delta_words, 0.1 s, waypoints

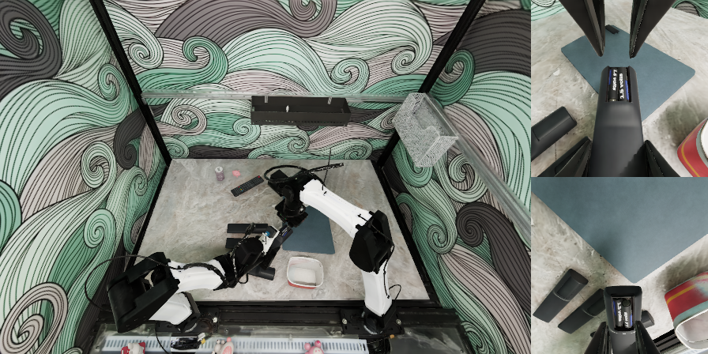R 99 763 415, -2 100 0, 70 2 -71, 26. L 40 811 351, 60 51 62, 72 0 -69, 44. Camera 901, 1 77 64, 100 -2 0

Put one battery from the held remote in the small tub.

R right 3 down 5 near 1 tipnear 1 tipright 1 open 1 L right 0 tipaway 0 close 44
